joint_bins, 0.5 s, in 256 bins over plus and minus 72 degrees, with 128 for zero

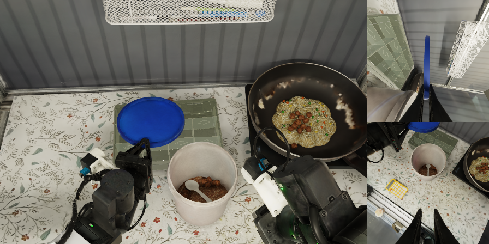R joints 36 70 87 -73 1 1, 229 -138 294, 44 32 -84, 58 -81 0, 22. L joints -36 88 46 32 -24 -95, 410 92 221, 97 -20 -17, 17 -2 99, 9. Camera -5 -8 921, 56 2 -83, 1 -100 -1

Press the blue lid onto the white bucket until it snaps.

128 128 128 128 128 128 59 122 122 116 138 147 132 0
